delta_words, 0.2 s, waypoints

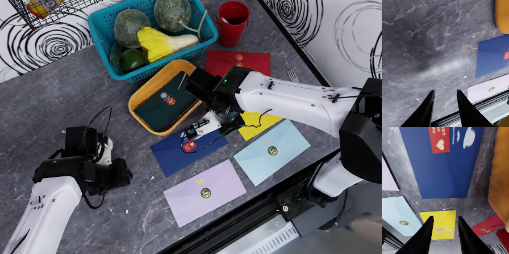R 97 682 227, 7 99 7, -47 -3 88, 44. L -185 686 65, 23 97 6, 92 -24 30, 43. Camera 743, 0 96 30, 100 0 0

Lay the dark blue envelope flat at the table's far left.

R right 11 down 6 near 6 tipnear 1 ccw 1 tipright 3 close 1 L right 3 up 3 away 2 tipaway 1 tipright 2 close 1
